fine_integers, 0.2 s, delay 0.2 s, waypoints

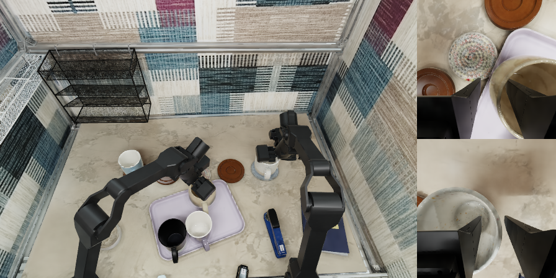R 445 -334 71, 31 0 -95, 2 -100 0, 34. L 359 -14 66, 25 -18 -95, -73 -68 -6, 35. Camera -101 -60 883, 63 -1 -78, -4 -100 -2
44502,-33390,7105,31029,391,4855,3358,35896,-1446,6631,27774,-12336,4752,3452

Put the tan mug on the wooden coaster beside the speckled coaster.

44480,-33414,7088,30973,429,4883,3382,35936,-1443,6276,27773,-12347,4759,0
